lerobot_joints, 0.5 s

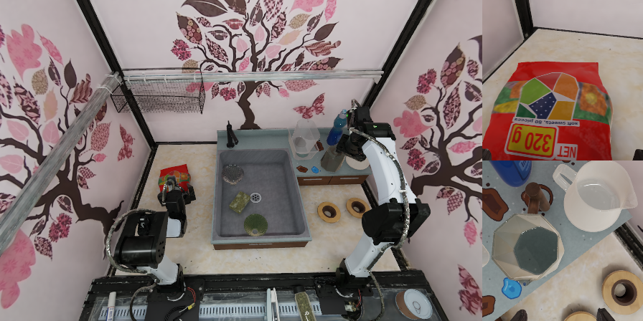R joints -3 103 115 -74 17 28, 414 -371 279, 44 -31 -84, -57 -82 0, 49. L joints 0 92 20 52 -15 -4, 384 354 86, 90 29 -32, 29 -96 -4, 95. Camera -126 62 885, 64 -1 -77, -2 -100 -1
{"right_j1.pos": -2.5, "right_j2.pos": 102.9, "right_j3.pos": 115.0, "right_j4.pos": -73.7, "right_j5.pos": 16.9, "right_j6.pos": 28.0, "right_grip.pos": 52, "left_j1.pos": 0.4, "left_j2.pos": 91.9, "left_j3.pos": 20.3, "left_j4.pos": 51.8, "left_j5.pos": -15.3, "left_j6.pos": -3.9, "left_grip.pos": 100}

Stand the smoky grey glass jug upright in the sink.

{"right_j1.pos": -3.5, "right_j2.pos": 115.7, "right_j3.pos": 125.2, "right_j4.pos": -77.4, "right_j5.pos": 19.3, "right_j6.pos": 30.7, "right_grip.pos": 52, "left_j1.pos": 0.4, "left_j2.pos": 91.9, "left_j3.pos": 20.3, "left_j4.pos": 51.8, "left_j5.pos": -15.3, "left_j6.pos": -3.9, "left_grip.pos": 100}
